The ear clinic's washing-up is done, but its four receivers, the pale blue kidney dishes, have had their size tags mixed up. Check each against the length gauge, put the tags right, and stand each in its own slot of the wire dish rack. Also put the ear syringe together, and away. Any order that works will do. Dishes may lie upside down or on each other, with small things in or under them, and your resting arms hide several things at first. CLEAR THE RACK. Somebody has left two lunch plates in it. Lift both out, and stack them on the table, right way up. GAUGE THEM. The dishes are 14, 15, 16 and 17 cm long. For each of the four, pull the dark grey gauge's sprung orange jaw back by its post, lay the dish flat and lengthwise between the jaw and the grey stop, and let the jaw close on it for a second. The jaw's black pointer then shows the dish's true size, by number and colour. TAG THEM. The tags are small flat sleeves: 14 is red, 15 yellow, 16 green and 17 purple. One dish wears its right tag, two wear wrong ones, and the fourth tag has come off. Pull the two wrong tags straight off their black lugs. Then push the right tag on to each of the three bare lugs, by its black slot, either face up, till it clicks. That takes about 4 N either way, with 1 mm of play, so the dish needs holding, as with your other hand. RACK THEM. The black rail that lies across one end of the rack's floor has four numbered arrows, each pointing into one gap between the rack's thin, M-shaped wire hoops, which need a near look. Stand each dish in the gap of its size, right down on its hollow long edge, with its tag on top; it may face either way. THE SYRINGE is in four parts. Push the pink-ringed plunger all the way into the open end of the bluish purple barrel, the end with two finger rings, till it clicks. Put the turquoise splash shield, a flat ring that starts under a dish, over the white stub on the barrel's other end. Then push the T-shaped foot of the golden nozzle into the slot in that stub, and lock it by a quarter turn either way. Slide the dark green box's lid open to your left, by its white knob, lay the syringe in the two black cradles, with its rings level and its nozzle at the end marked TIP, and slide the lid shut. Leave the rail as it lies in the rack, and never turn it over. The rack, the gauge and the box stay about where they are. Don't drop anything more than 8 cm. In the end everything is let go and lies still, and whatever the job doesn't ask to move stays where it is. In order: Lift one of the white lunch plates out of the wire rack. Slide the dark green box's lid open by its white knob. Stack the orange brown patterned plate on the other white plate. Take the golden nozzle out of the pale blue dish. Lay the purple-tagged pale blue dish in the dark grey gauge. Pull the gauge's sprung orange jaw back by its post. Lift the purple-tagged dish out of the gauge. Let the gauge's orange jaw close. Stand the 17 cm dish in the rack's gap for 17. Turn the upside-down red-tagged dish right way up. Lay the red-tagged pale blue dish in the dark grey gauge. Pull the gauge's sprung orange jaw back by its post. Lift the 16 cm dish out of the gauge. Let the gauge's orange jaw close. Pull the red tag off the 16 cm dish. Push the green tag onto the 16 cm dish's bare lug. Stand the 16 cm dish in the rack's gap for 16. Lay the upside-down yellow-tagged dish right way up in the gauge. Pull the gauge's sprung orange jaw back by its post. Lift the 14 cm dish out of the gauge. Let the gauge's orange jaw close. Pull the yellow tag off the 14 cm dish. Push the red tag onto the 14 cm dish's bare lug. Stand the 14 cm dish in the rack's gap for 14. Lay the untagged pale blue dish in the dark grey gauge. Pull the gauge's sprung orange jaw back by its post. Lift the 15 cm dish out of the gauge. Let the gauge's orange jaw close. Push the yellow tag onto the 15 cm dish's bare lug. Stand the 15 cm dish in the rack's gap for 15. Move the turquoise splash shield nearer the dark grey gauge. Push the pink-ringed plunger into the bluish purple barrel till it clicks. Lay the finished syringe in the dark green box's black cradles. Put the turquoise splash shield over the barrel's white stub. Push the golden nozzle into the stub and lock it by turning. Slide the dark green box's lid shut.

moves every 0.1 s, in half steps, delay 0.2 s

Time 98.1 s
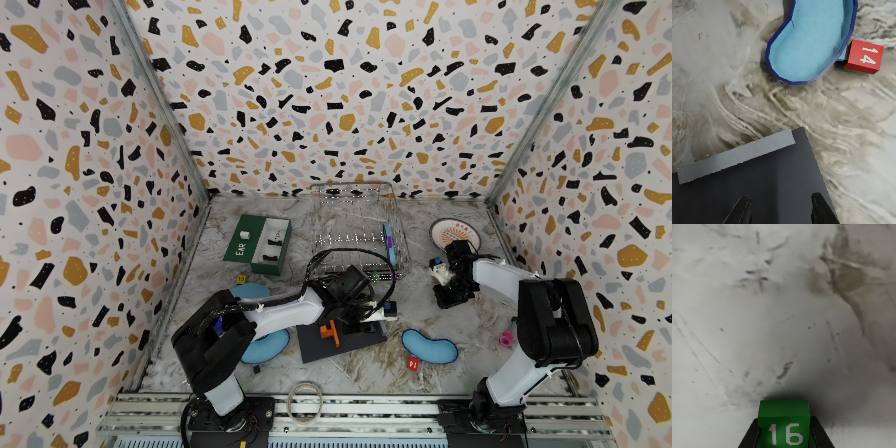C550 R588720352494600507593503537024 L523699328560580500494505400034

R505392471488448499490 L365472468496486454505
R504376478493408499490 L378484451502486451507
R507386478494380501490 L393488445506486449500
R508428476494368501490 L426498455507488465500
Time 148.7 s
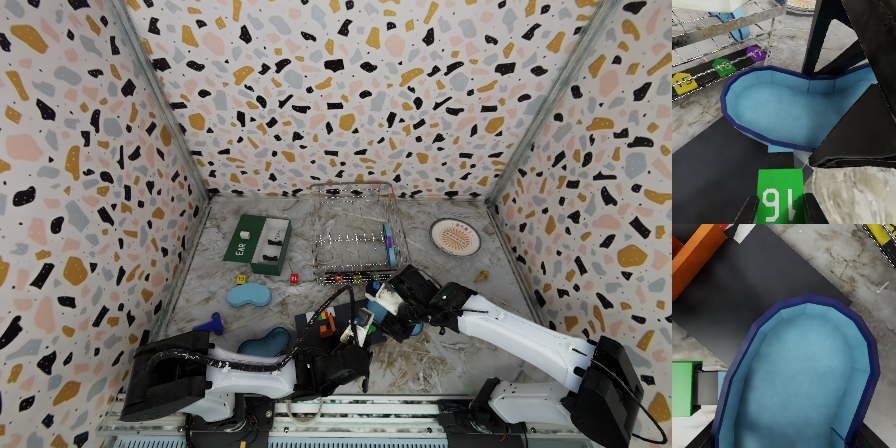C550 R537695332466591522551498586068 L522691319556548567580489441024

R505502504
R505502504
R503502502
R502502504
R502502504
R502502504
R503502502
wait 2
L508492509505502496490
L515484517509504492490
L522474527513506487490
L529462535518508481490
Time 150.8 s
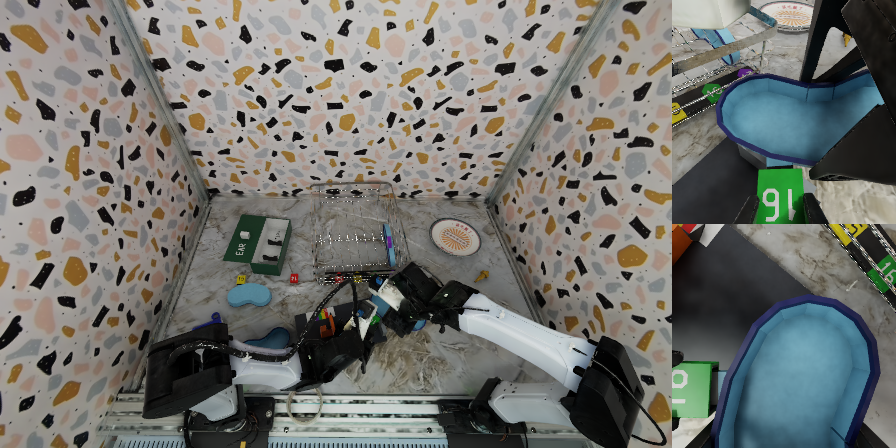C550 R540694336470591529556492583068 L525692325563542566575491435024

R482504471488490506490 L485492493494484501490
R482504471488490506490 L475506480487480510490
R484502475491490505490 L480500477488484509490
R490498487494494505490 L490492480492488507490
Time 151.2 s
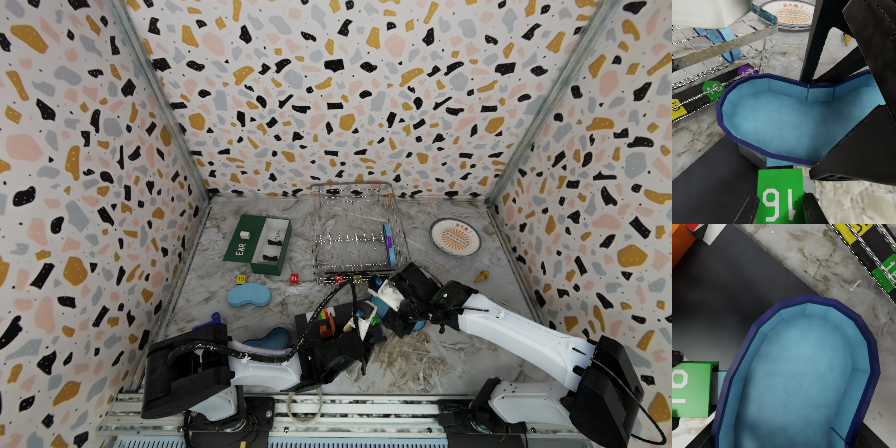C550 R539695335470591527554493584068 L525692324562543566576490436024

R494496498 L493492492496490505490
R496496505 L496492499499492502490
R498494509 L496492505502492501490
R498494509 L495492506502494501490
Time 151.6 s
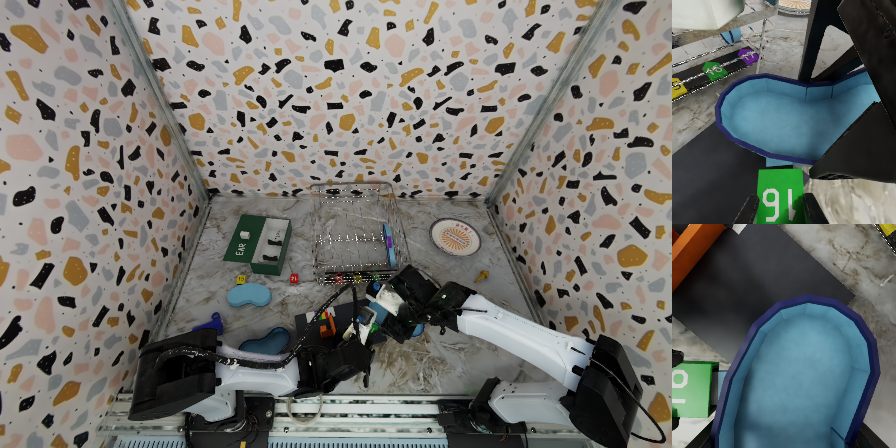C550 R538696331467592521551499586068 L524692320558548566578489439024

R498494509 L495492506502494501490
R498494509 L497492508502494501490
R498496509 L497492508
R499496507 L498492506
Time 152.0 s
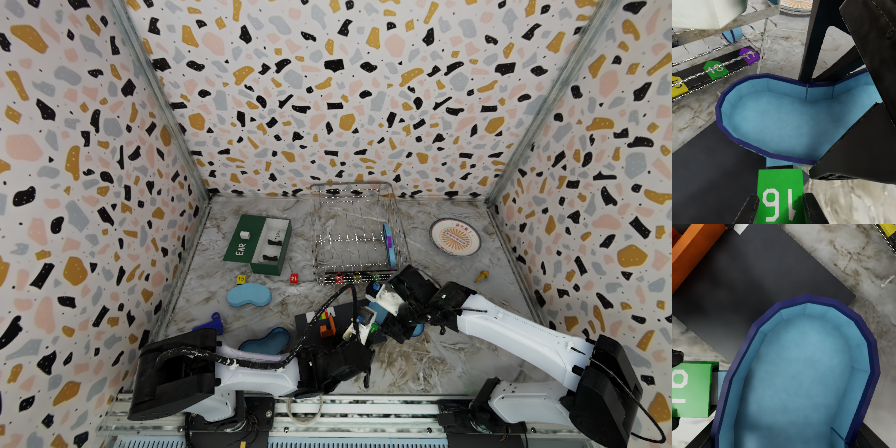C550 R537695331467592521551499586068 L524692320558548566579488439024

R501496506 L500494503
R502498504 L500496500
R503498502 L500496500
R503498502 L502496501
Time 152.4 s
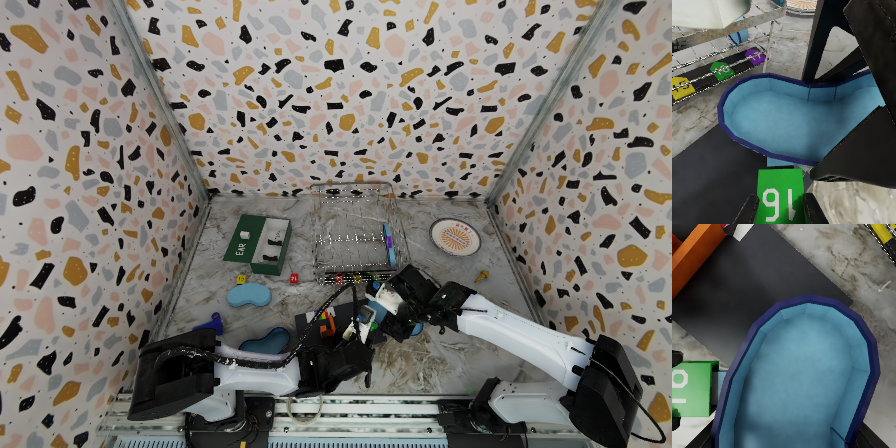C550 R537695332466592522551499586068 L523692320556548567580490441024

R503498502 L503496500
R503500502 L503496500
R503500502
R503500502
R503500502
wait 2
L501496498500500500514
L501498498500500500512
R503500502 L501498498500500500509
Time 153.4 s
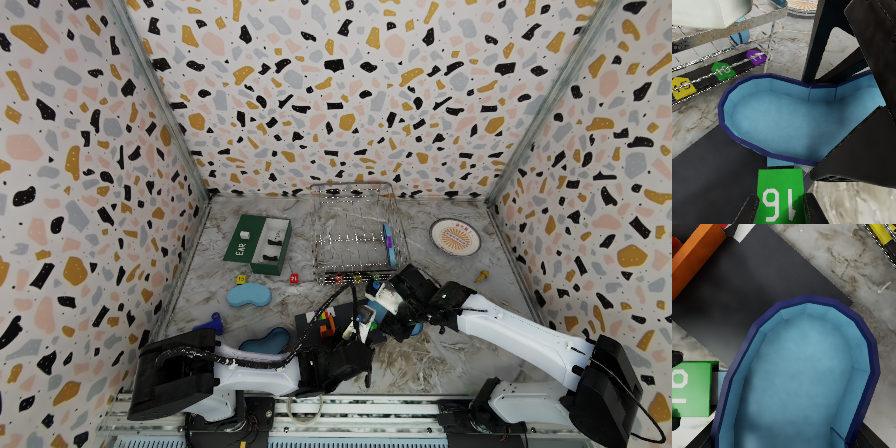C550 R537695332466591521551499586068 L523692321556548568580490441025

R505498509505504496490 L498508496
R505498509505504496490 L498508496
R505498509505504496490 L499508494
R505498509505504496490 L493506489
R504498508504504498490 L485502483
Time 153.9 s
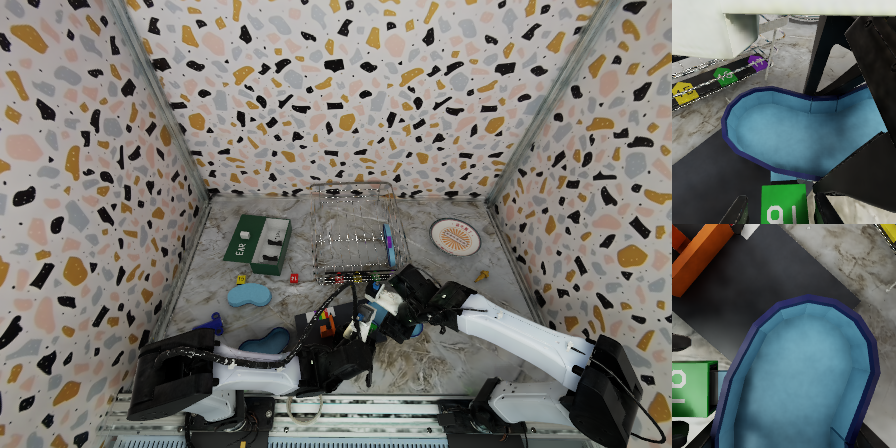C550 R536695331465592519550501587068 L524690321556547569581489442036

R501498506 L469498471498500506500
R499498504 L453500459497498510500
R498498503 L451510459496498515500
L451524469496496518500
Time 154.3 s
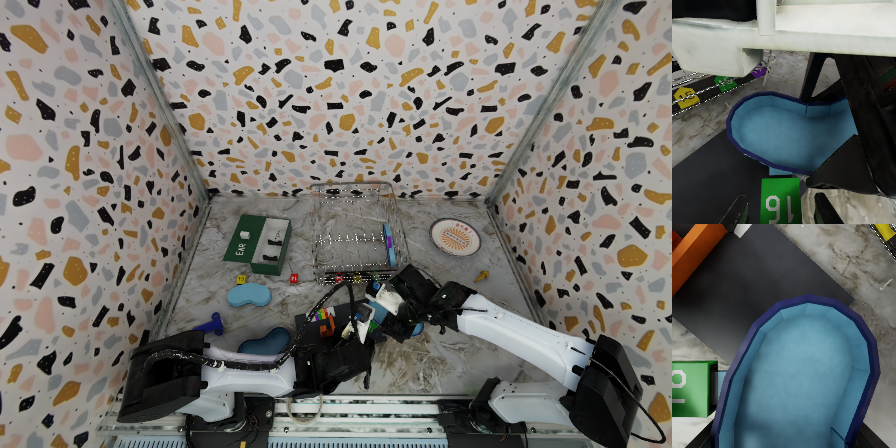C550 R537695331467592521551499586068 L523686319557545569580487442036

R491490498493498512490 L460528479499506530500
R485484496483492522490 L469526478504516541500
R470458489462484552490 L466504466511540567500
R458436485444474575490 L467482451517562592500
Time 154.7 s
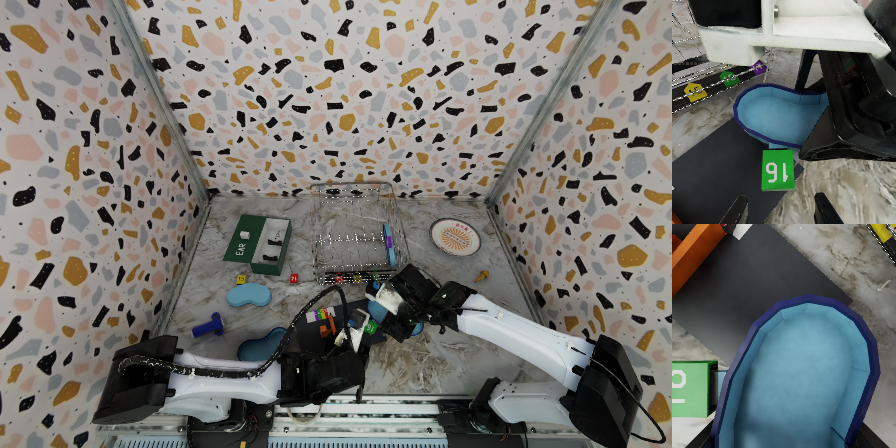C550 R537695331465592520551500586068 L519683315556546568580489441036

R451416482434468598490 L468464447520584604500
R444404474431462611490 L462468448521598613500
R448400475436464615490 L462482461521608610500
R455394483446470615490 L467486474518614600500
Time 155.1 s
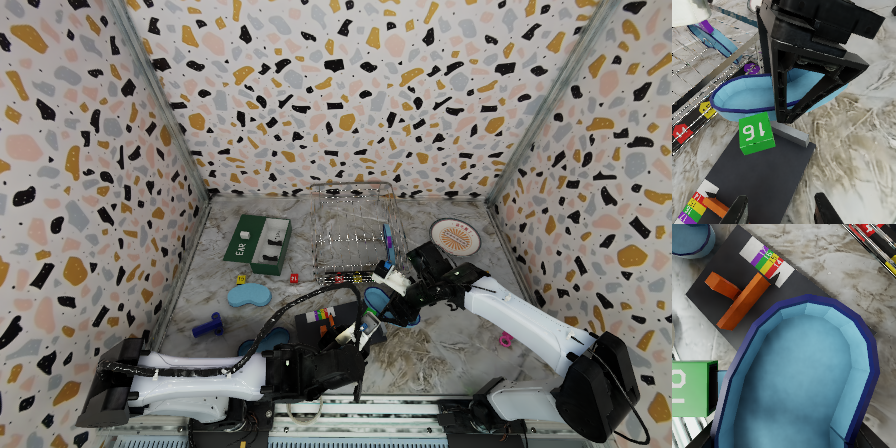C550 R532687334436577500542535584068 L516672310556557560562519424036

R472430494461482583490 L475478483519620583500
R486466505475494552490 L485472481519626570500
R496488499482496526490 L491470485521632557495
R501498493485498516490 L493466492523634546495
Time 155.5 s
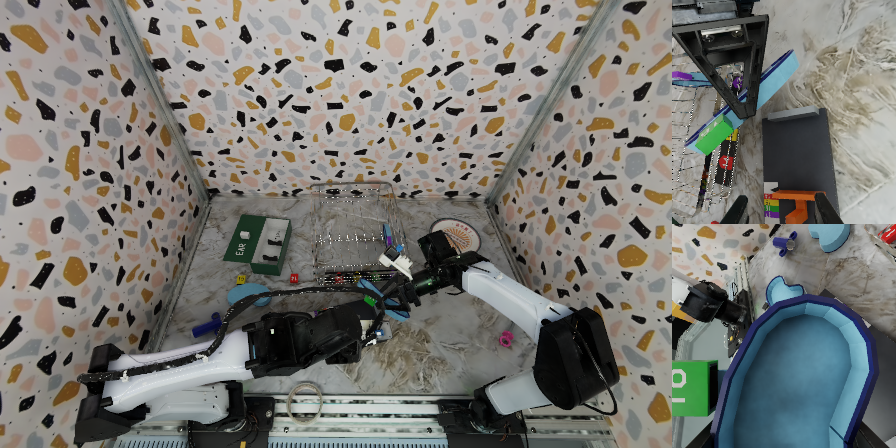C550 R525677335411541481514566574068 L512661312554572543510546412036

R503502487486498512490 L499472514524632531500
R504502488486498512490 L502474530525632517500
R505504486487496510490 L505490542513592510500
R504506485487496510490 L506496545504552505500
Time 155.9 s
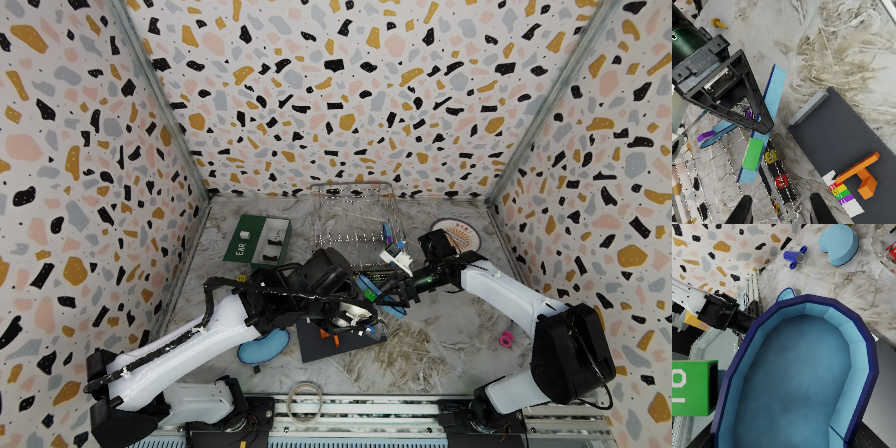C550 R524676336409536480511567573068 L511651319557578528461555426031

R504506485488496509490 L507506513495528504500
R503504487492498507490 L506508492492518501500
R501500496 L505512481487514500500
R500498500 L505512481487512500500
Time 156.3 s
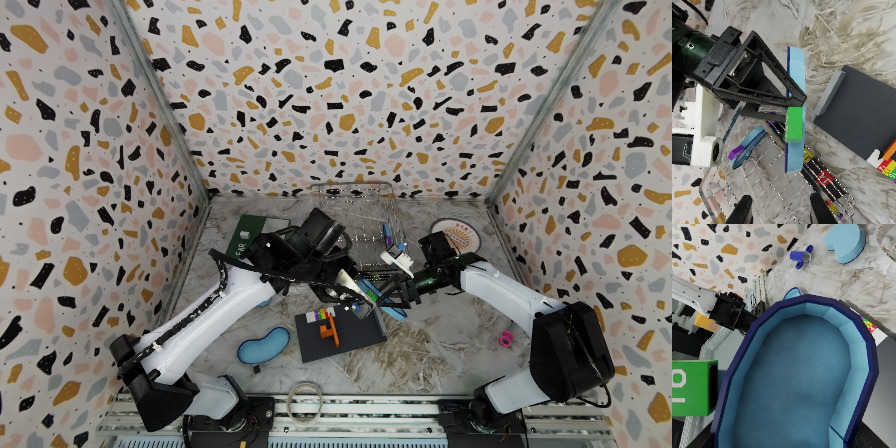C550 R524676334408532478508571570068 L511647331559578519439559446031

R499496502 L505512484487510500500
L505512484487508500500
L504510488488506499500
L505508491491504498500
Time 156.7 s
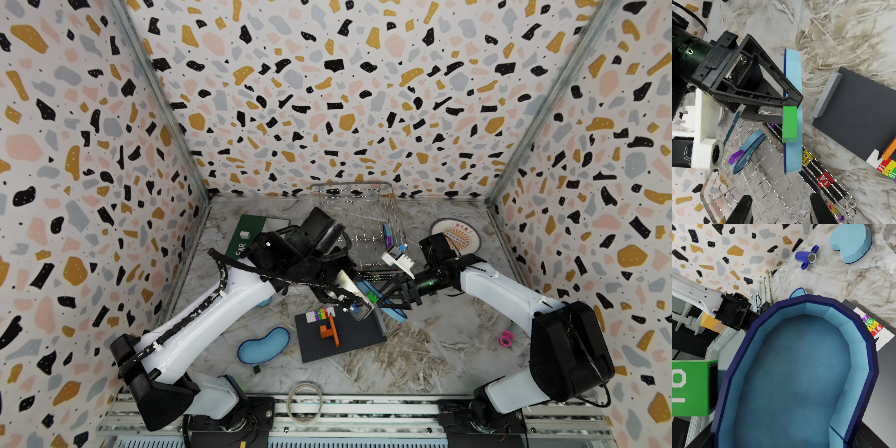C550 R524676334407530477506572569068 L511647330559579516437558448031

L502504494494502498500
L502504497
L501504498
L500504500
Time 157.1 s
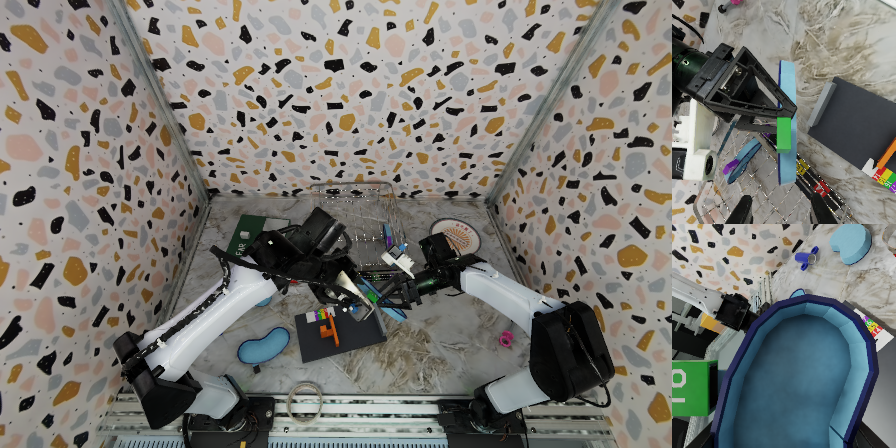C550 R524676334407529478506572569068 L512648329560579512437556447031

L499504502
L499504502
L499504502
L499504502
L499504502
L499504502
L499504502
L506510505
L514518505502500501500
L533534513504500501500
L549544518508502499500
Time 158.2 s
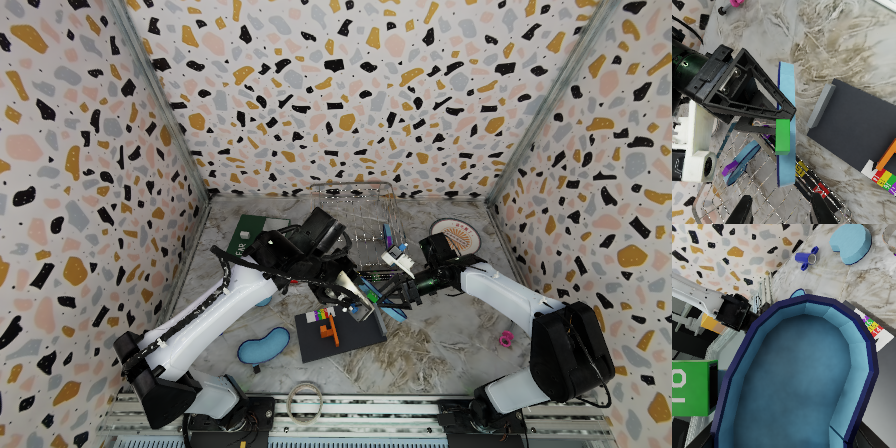C550 R524676334407529478506572569068 L512649329560579511436556447031

L554542522511500499500
L552536521511500496500
L539526515510498497500
L528522506506500499500
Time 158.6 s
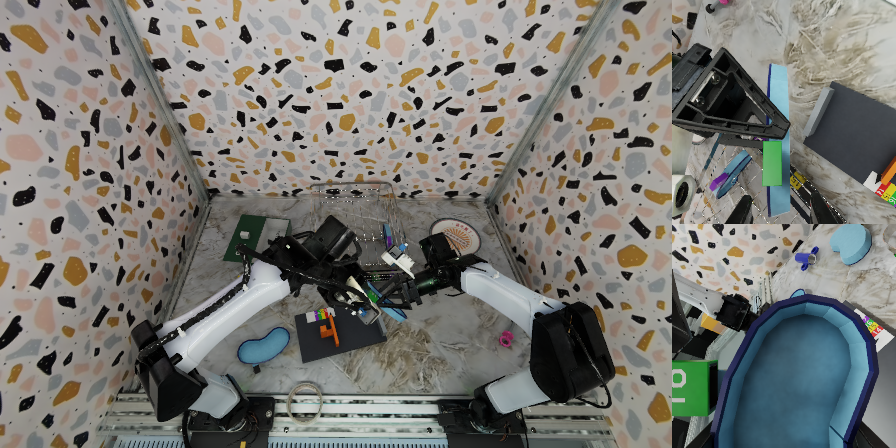C550 R524676334407529478506572569068 L517657330559580510435554447031

L519512502
L513506503
L510500503
L509500502
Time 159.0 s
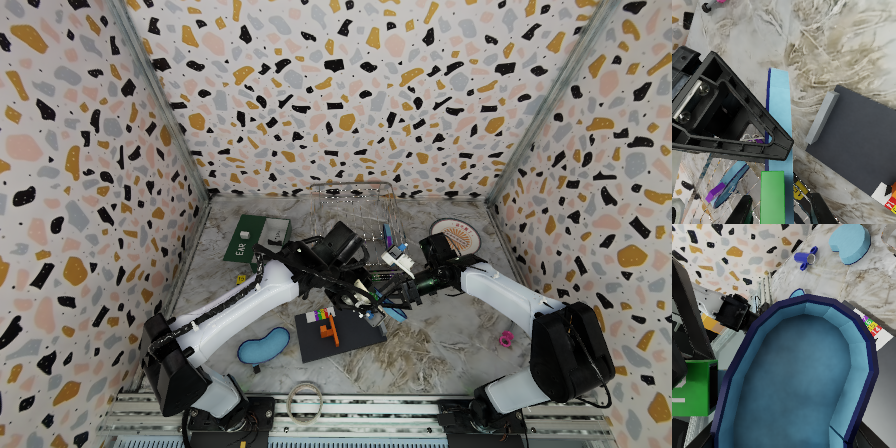C550 R524676334407530478506572569068 L520661331559580510435554447031

L509500502
L506500502
L506498502
L503500502
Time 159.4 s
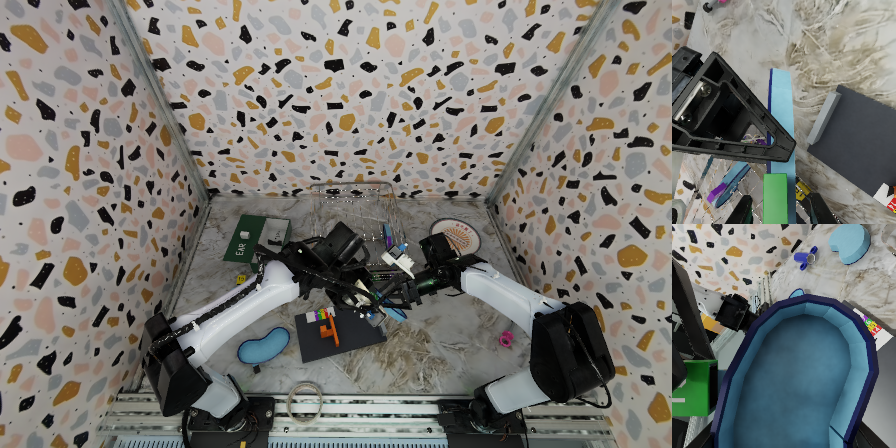C550 R524676334407530478507572569068 L521661331559580510435555448031

L502500501503498500475
L502500501500500500475
L500498500500500500488
hold
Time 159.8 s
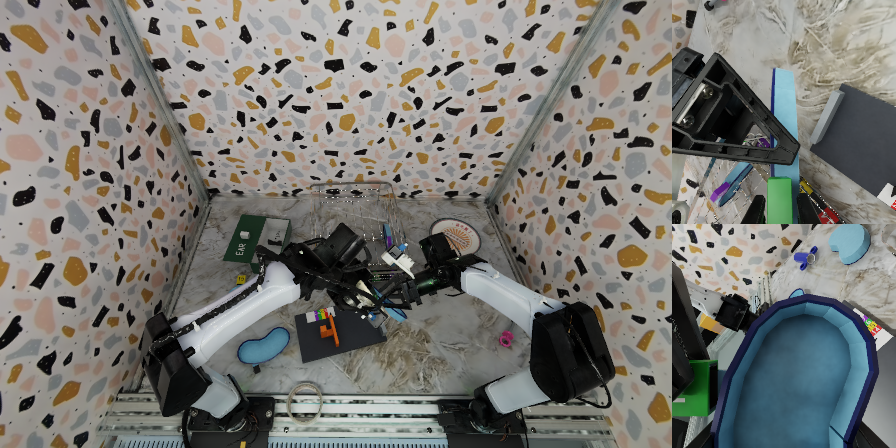C550 R524676334407530478507572569068 L521661331559580512435556448014

hold
hold
R500500500500498500515
R500500500500498500515
R500500500500500500512
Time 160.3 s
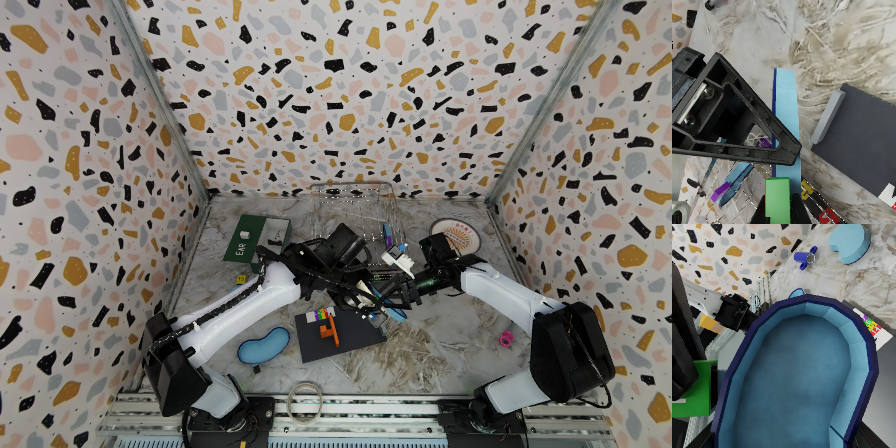C550 R524676334407530478507572570069 L521661331559580512435556448010

hold
L500496500
L502496501
R510496500498498499500 L502496501
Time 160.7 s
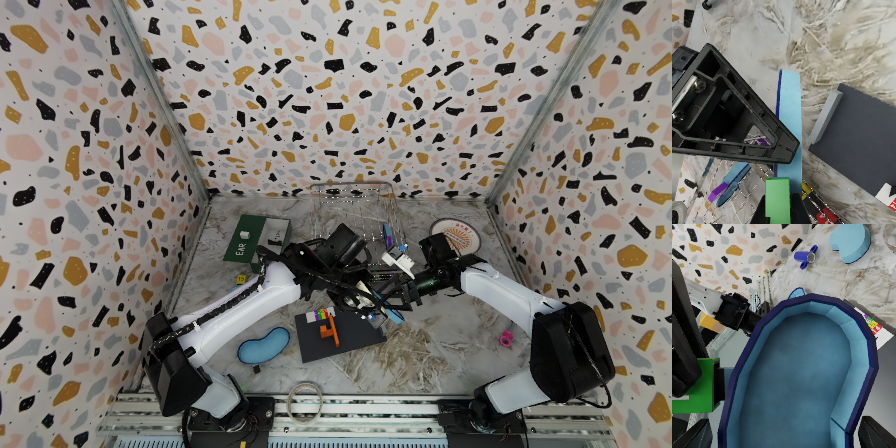C550 R524676334407530478506571570082 L521661331558580511435555448010

R520494500 L502496501
R542484498497496500500 L502496501
R561478497494494501500 L503496500
R556480493494494501500 L503496500
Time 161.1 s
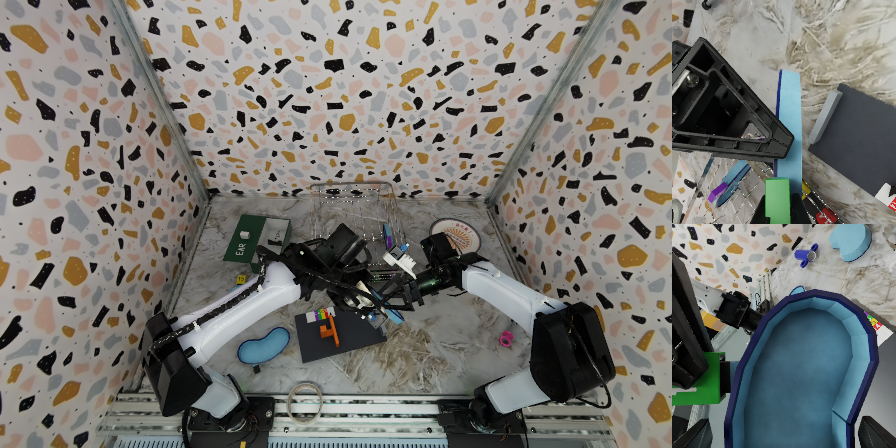C550 R526675334408531478507571570082 L521661331558580511435555448010

R544484486493494502500 L502496501
R535494487495500491500 L501490511495484496490
R536502500499508479500 L501486521489468494490
R569512513505524448500 L498472544479428488490
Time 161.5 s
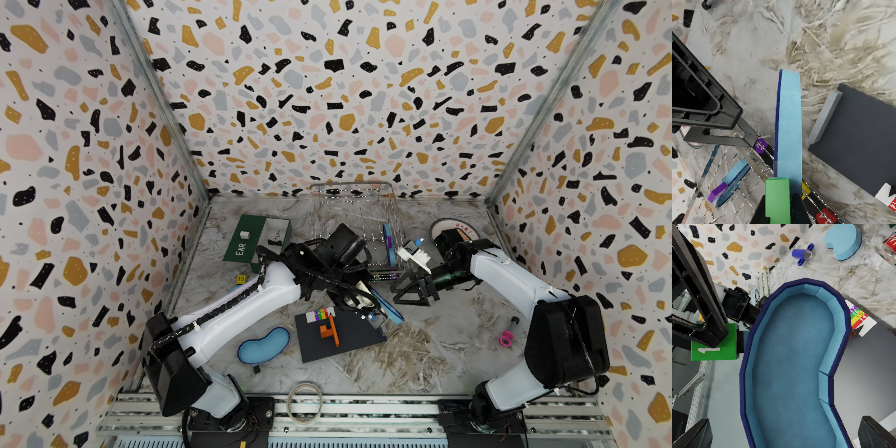C550 R534673335408532477507570571082 L521661331558580511435555448010

R600518515511538420500 L494464566468394485490
R630512515516554404500 L493460583464372477490
R647514516519564398500 L490462591462360471490
R652512519519576404500 L490474588464362462490
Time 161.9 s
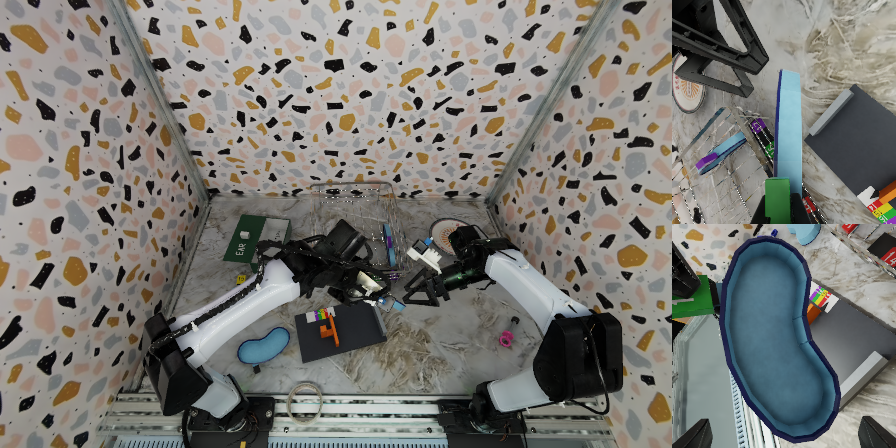C550 R545673337415552490530562573082 L520658336556580521457550424010

R653508525522584410500 L494478589470364454490
R646502527527588422500 L498476590477370444490
R640498528531590431500 L502470592483372437490
R595504518524564453500 L503464594490376429490
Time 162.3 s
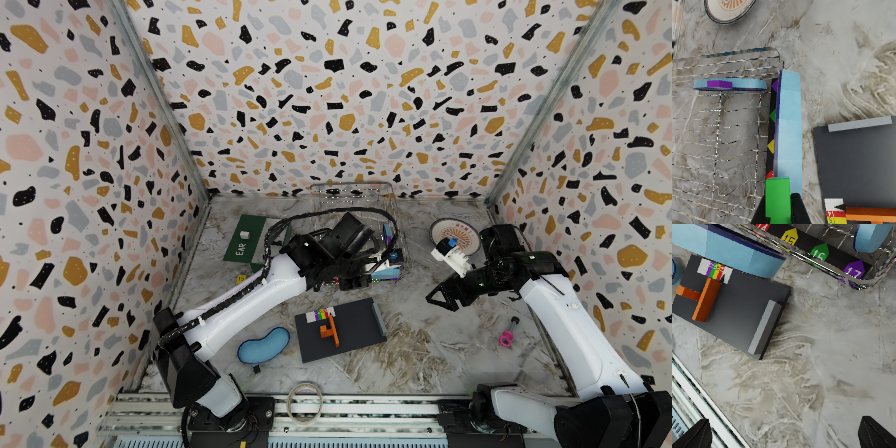C550 R566671339448582524573528563082 L519656346546579540519535408010

R554504512516536472500 L502462592493378424490
R526506512508518486500 L503464591497382416490
R515506514505512491500 L503466591500384412490
R511504516505508494500 L501474590505388405490
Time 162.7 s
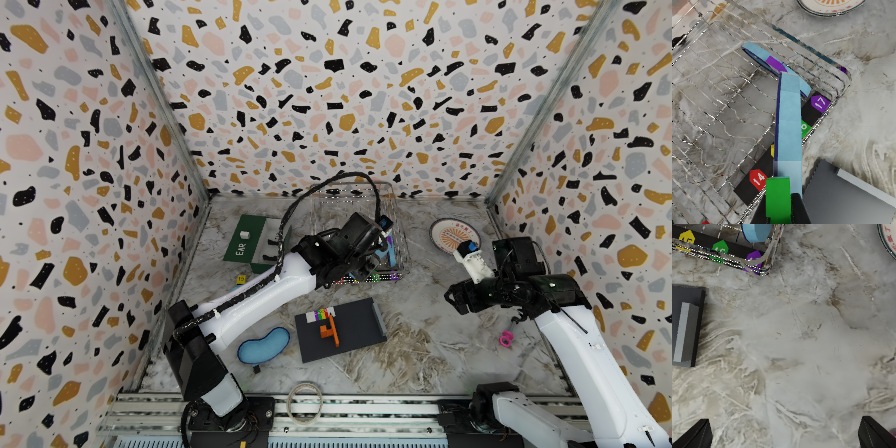C550 R580670338476586544590504542082 L519657356538573557574513434010

R508504516504506495500 L500484588509390401490
R509504515504506495500 L498512590501402407490
R507504513504506495500 L496540590491416414490
R506504512502504497500 L492556572484454452490
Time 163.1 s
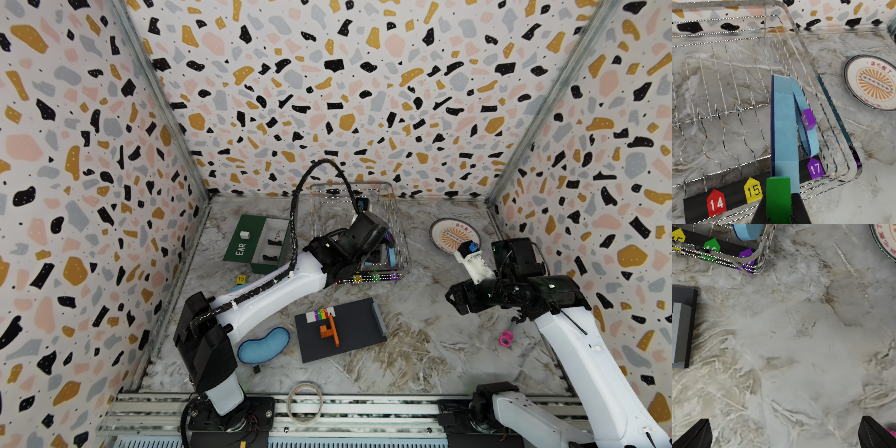C550 R581670338478587545591502541082 L522656367531561573595476479010

R503502510 L481558556482486484490
R501500506 L483528535491500498490
L494504518
L502490507
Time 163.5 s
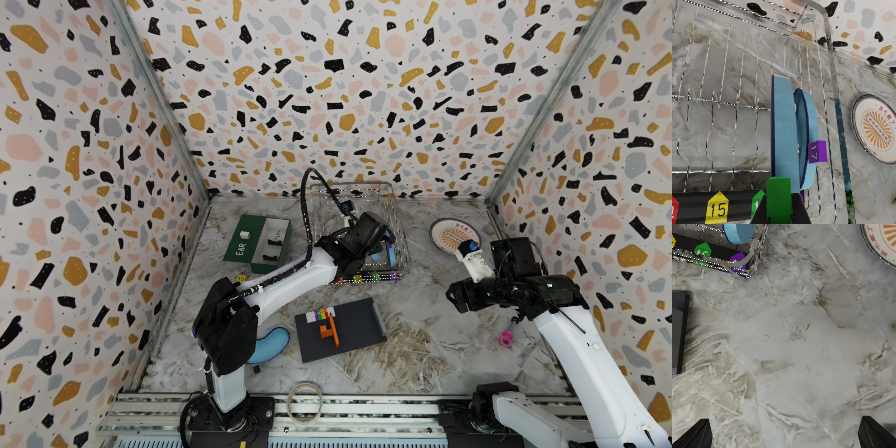C550 R582670340480586546592500539082 L522665376527562574590456504010

L502488507
L499488507
L498488509
L497492508
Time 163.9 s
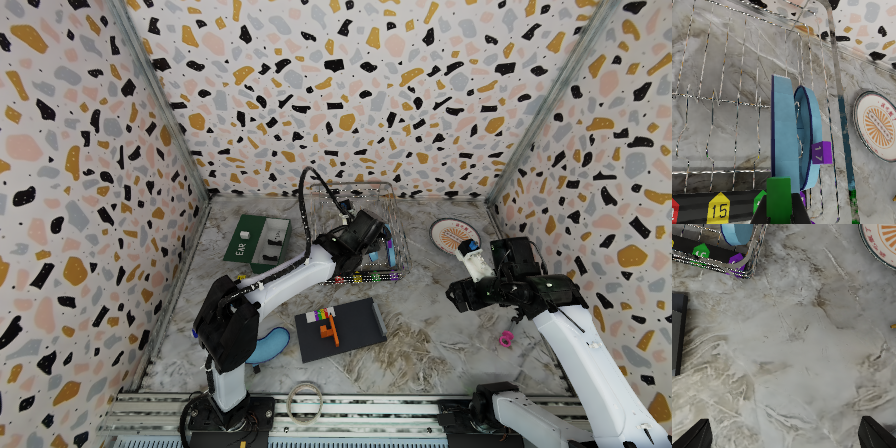C550 R582670340481586546592500539082 L521667377529564572589455504010

L497492508
L498494506
L498494506
L496496505
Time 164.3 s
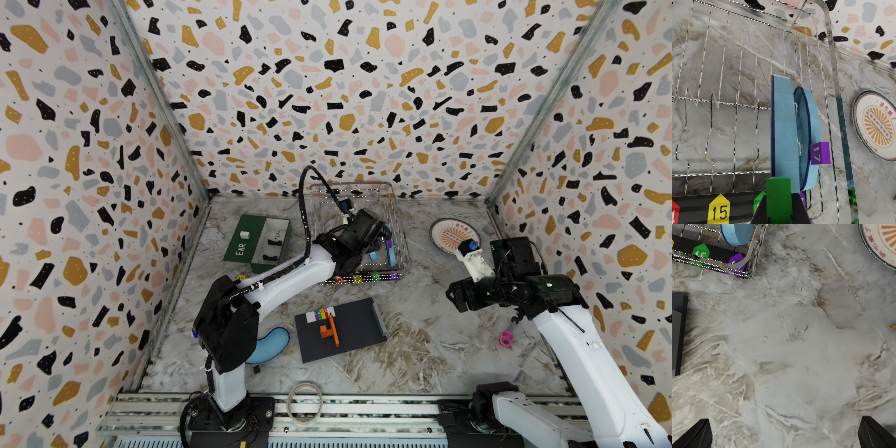C550 R582670340481586546592500539082 L522666377529563572590456502010

L496498505
L496498505
L498498503
hold
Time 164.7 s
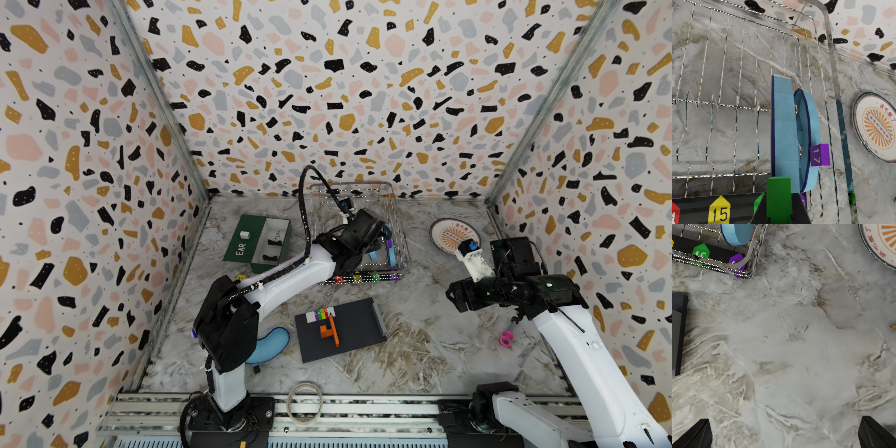C550 R582670340481586546592500539082 L521666378528563572590456502010

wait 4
L498506509
L500508520500502500490
L500514536500502503490
L504518546502504504490
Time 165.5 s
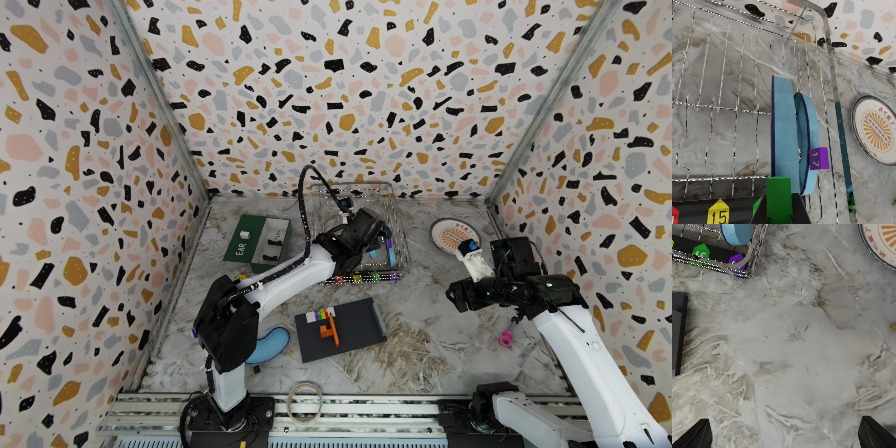C550 R582670340481586546592500539082 L521666379528562573590456503010

L507514543
L509510535502504501490
L511502519
L514494508500506497490
